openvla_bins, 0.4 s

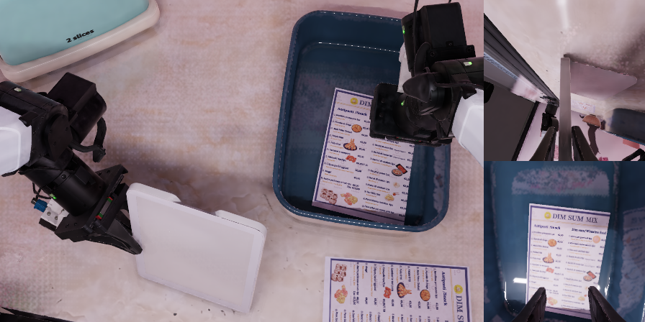R 213 -52 781, -5 9 100, 99 16 3, 39. L -140 104 728, 57 66 49, 32 -73 61, 14. Camera 808, 0 -38 -93

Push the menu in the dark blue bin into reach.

126 127 132 127 128 128 114 128 128 128 128 128 128 0
